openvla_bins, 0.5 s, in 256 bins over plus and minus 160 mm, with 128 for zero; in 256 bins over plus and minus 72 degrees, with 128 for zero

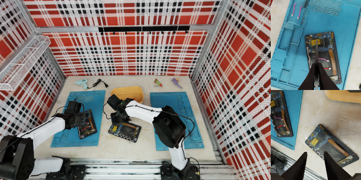R -112 202 862, -29 53 80, 91 -9 39, 43. L -364 202 895, -15 23 96, 96 -21 20, 7. Camera 873, -2 -65 -76

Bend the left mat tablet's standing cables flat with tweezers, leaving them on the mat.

32 130 156 126 133 153 128 124 70 182 135 169 176 0
